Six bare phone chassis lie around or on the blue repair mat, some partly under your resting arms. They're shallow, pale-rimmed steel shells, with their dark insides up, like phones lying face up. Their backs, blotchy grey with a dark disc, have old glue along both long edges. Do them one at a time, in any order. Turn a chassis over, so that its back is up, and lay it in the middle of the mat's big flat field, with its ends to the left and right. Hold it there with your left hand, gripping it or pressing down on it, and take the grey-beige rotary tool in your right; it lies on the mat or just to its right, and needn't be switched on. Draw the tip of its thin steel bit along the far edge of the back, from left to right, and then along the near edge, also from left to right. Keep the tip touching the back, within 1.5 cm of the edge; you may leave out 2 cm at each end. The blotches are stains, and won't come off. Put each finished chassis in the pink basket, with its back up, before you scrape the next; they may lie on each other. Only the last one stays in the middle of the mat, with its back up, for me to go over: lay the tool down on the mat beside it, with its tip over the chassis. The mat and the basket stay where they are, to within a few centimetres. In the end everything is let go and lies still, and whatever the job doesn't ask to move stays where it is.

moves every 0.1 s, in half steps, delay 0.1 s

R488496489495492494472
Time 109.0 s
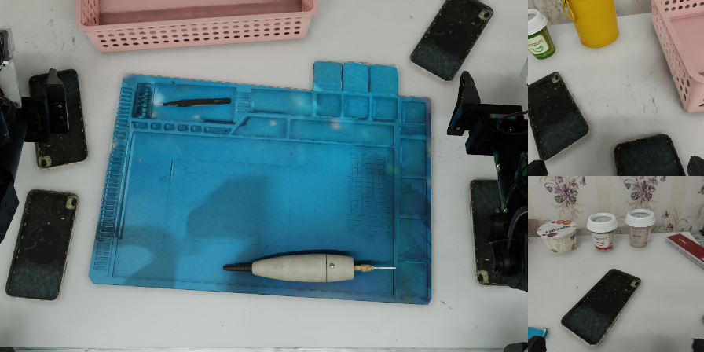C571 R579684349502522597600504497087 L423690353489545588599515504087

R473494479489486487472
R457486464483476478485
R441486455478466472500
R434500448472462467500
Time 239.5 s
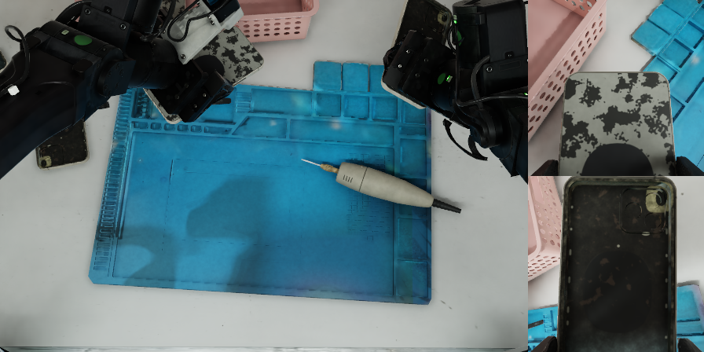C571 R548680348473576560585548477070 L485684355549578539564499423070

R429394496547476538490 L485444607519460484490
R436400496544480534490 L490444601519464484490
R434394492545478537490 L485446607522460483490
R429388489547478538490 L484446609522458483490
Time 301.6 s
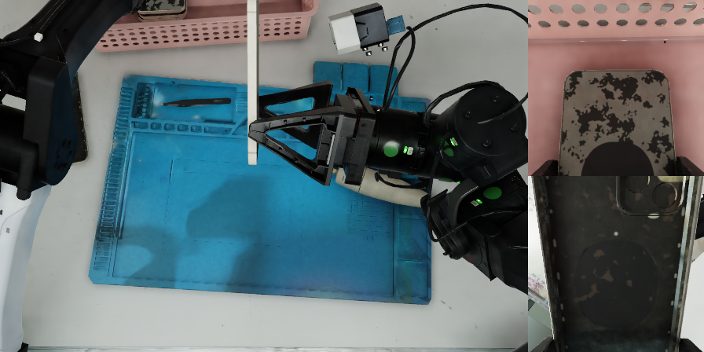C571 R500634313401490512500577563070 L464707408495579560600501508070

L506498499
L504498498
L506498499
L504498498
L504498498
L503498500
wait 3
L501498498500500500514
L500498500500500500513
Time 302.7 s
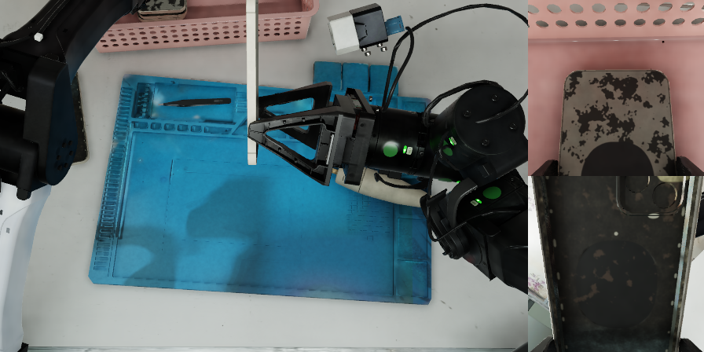C571 R500634313401491512500578563070 L464707408495579561600500507070

L500498500500500500511
L499494502
L499494502
L499494502
L502462504508500499500
L503432507512500496500
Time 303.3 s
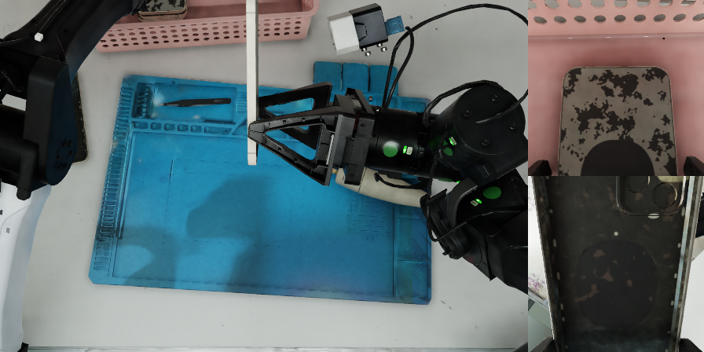C571 R500634313401491512500578563070 L464708407495580560600500507082

L505384511522500493500
L506332519533500489500
L506344519531500488505
L510342503534504480505
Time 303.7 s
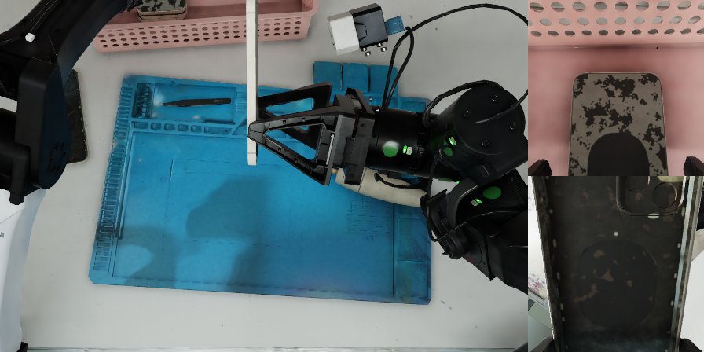C571 R500634313401491512500578563070 L464696408497576565600498507084

L514356480534508473500
L519376452531512463500
L523368447535514454500
L527366448540516447500
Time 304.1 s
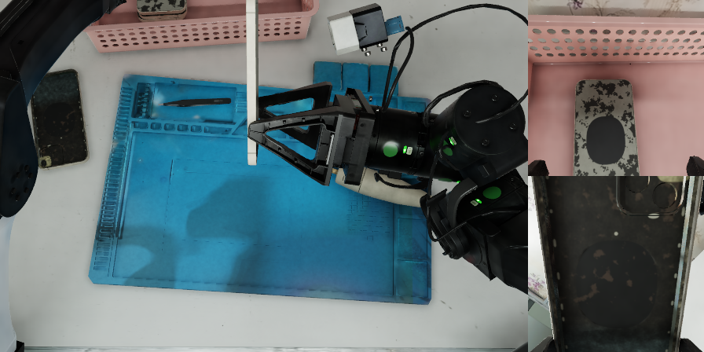C571 R500634313401491512500578563070 L466684398510571570599486501086

L528366451541516443500
L529372449541518443500
L529376445538518443500
L532376442538520443500
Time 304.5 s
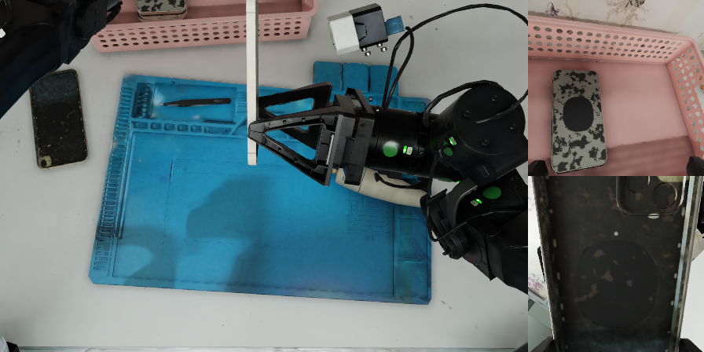C571 R500634313401491512500578563070 L468673386530558576593463491086

L532374437538520443500
L531372436539520442500
L529372432538520443500
L527372431538522443500
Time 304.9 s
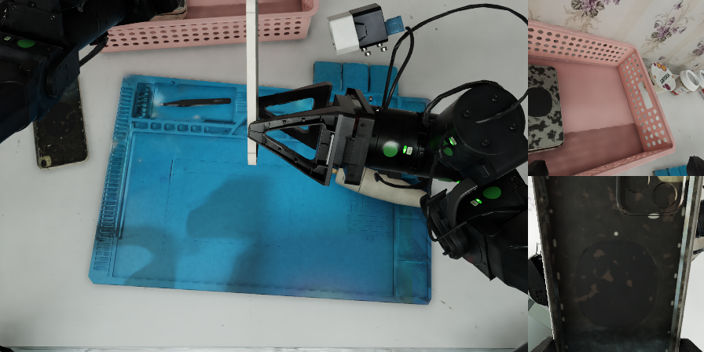C571 R500634313401491512500578563070 L471663374548540578580443480086

L525372427538522443500
L525374424538522443500
L522374420538522443500
L522372417538522443500
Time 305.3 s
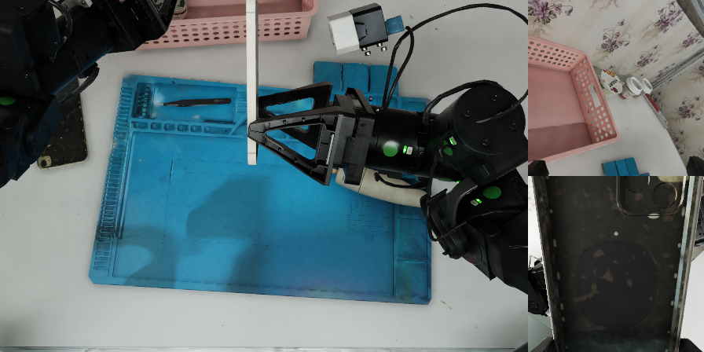C571 R500634313401490512500577563070 L474653361562518576562429467086

L523372413537522445500
L522372410537522445500
L525374407537524445500
L533388408534526453500
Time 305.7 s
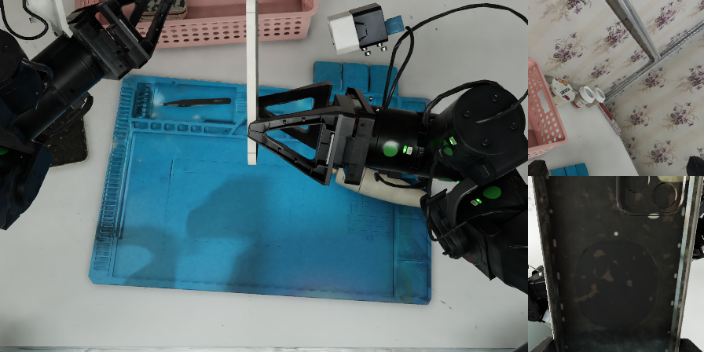C571 R500634313401490512500577563070 L476641350570494572540421454086

L535402417529524459500
L532416427525522469500
L525428437521518473500
L514442456517512480500
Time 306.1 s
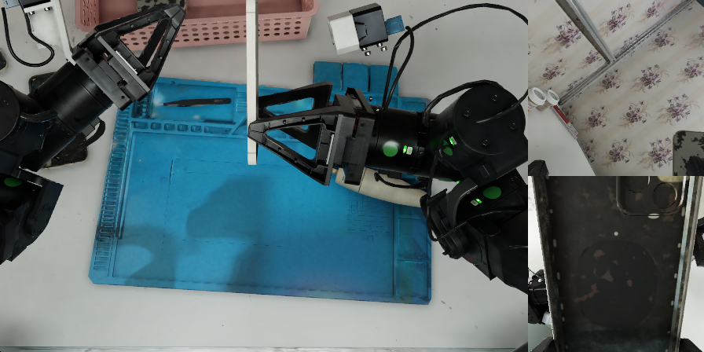C571 R500634313401490512500577563070 L482633340575478563523420445086

L515452462515512486500
L516460467513510489500
L518466468511510491500
L516470470510508493500
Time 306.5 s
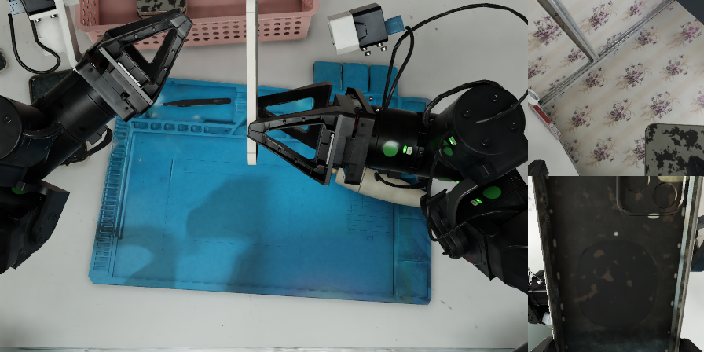C571 R500634313401490512500577563070 L485631337576474559517420442086

L513472472510508493500
L511474474510508493500
L511472474510508493500
L510474475507508493500
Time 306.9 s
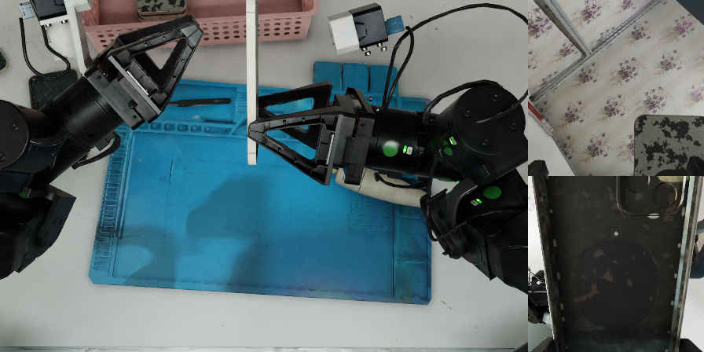C571 R500634313401490512500577563070 L488630334578472556514421440086

L507476480507506493500
L502476484506504495500
L500476486508502496500
L500478486508502496500
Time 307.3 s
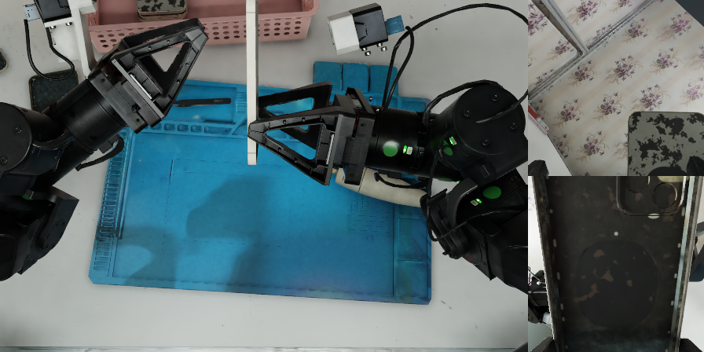C571 R500634313401490512500577563070 L488630333579472555513421440086

L500478486508502496500
L498478489508502496500
L499484492505502496500
L499490494
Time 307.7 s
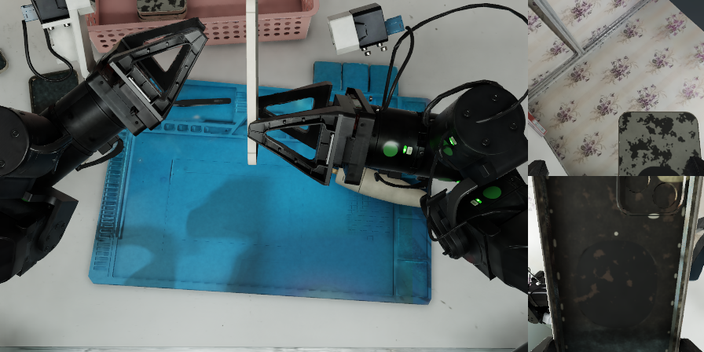C571 R500634313401490512500577563070 L488628332579469553511422438086

L500496497
hold
hold
hold
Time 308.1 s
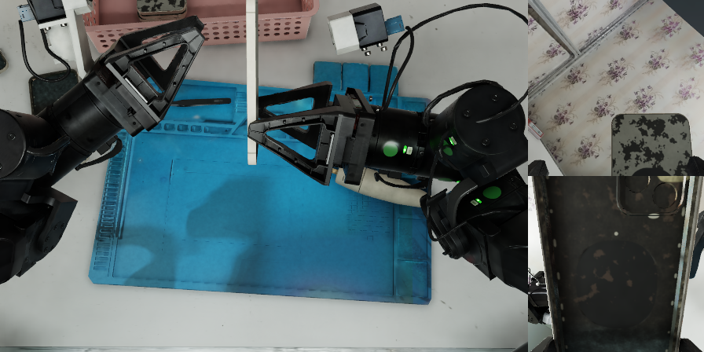C571 R500634313401490512500577563070 L488627332579468553511423438086

hold
L522502483500508500500
L536500469500514500500
L536500469500514500500
L531502473500512500500
L526500477500510500500
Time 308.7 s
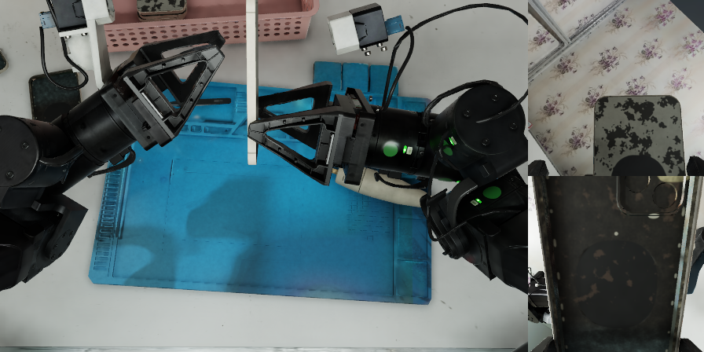C571 R500634313401490512500577563070 L494627327583468546506423437086

L526502477500510500500
L521502481500508500500
L518502488
L516502494499504502500
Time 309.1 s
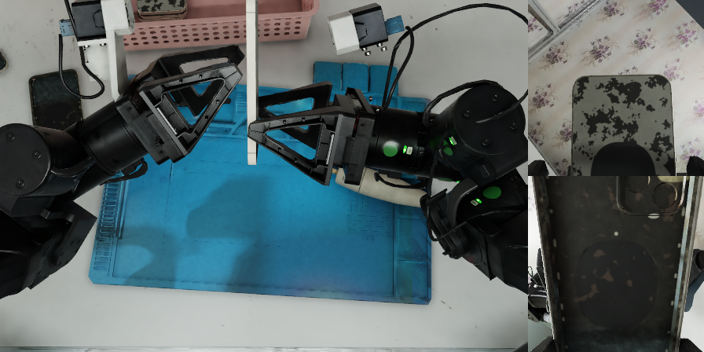C571 R500634313401490512500577563070 L498626323585468542502423436086

L517504497499504502500
L518504503
L520502502497504500500
L518502506
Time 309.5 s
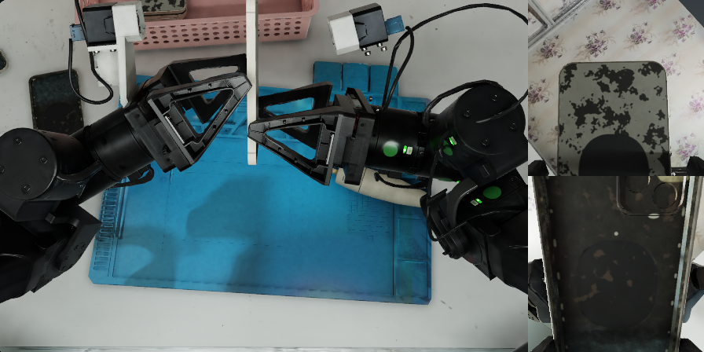C571 R500634313401490512500577563070 L500627321586468539500423436086

L513500509
L509494511
L506494512
L505492513
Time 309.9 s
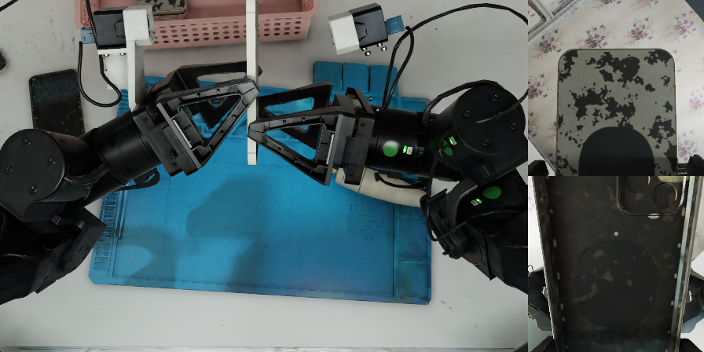C571 R500634313401490512500577563070 L501628320587469538500422437086

L506492512
L505492513
L503496510
L500500507
L499502504
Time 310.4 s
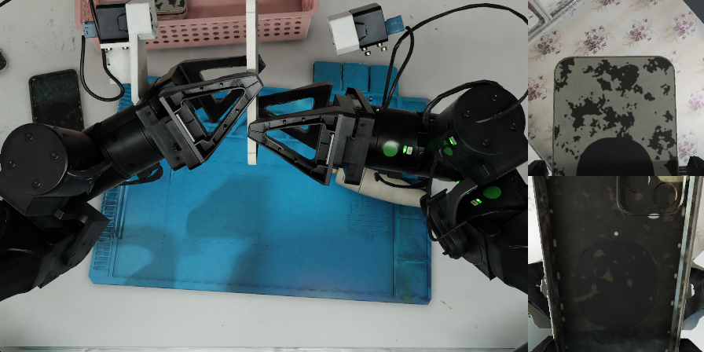C571 R500634313401490512500577563070 L502627321587468538499422437086

L499500504
hold
hold
hold
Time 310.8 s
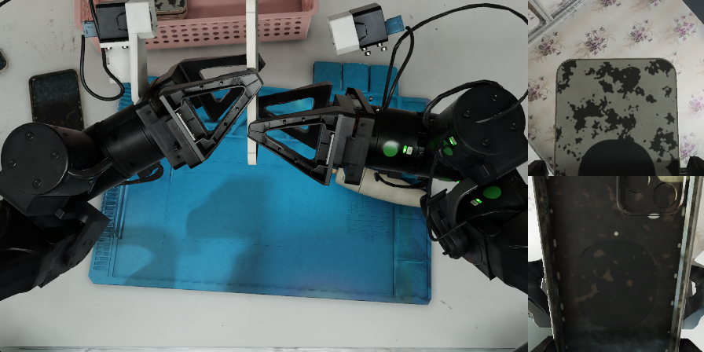C571 R500634313401490512500577563070 L502627321586468539500422437086

hold
L500502500500500500460
L500502500499500502460
L500500500500500500460
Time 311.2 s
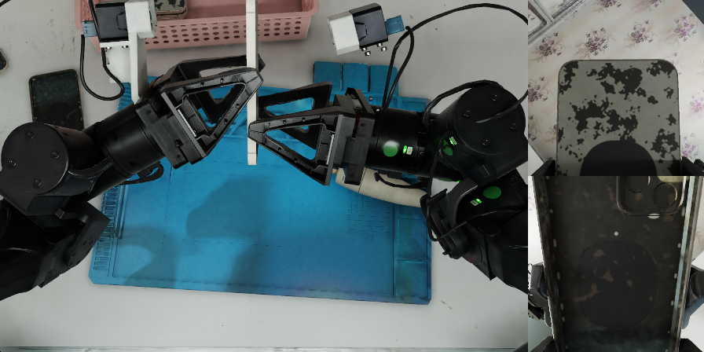C571 R500634313401490512500577563070 L502627322586468539500422437070

L500502500502500501460
L500502500502500501460
R500500500500500500517
R500500500500500500517
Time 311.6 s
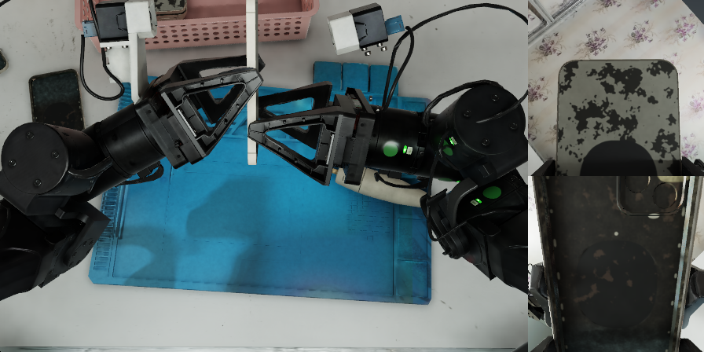C571 R500634313401490512500577563071 L502627322586468539500422437070

R500500500500500500516
hold
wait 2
R512500501 L475514497506506509490
R524500500 L450530494508510516490
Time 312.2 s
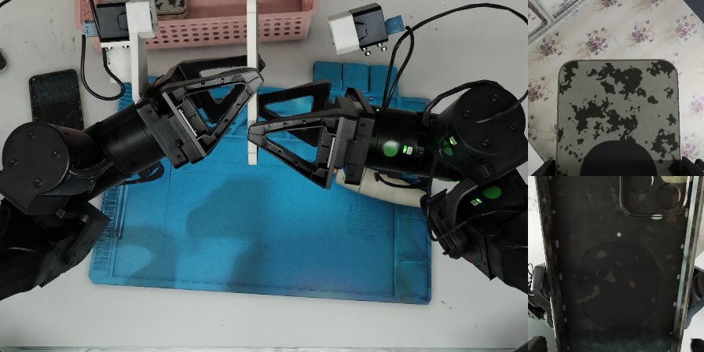C571 R500634313401490512500577563086 L502627322587469539500423437070

R521500498 L451530492508508516490
R538500495 L469546478511516525490
R551502490 L489556467516524533490
R570506488501498498500 L500574468520528541490
